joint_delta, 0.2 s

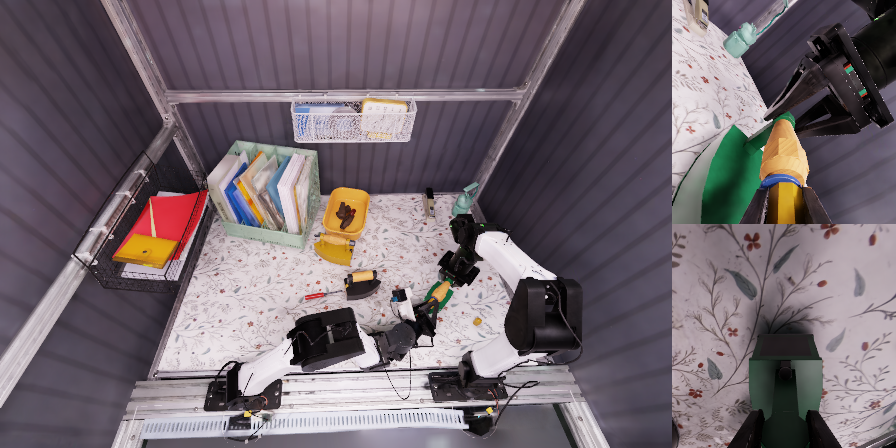R joints -1 91 67 -67 0 44, 272 -310 102, -1 1 -100, -72 -70 0, 24. L joints -78 137 67 71 -31 -50, 200 -237 99, 68 -73 0, -45 -42 79, 19. Camera -118 57 883, 63 -2 -78, -4 -100 0

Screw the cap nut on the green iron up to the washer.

R500500500500500500491 L498503503505484872494
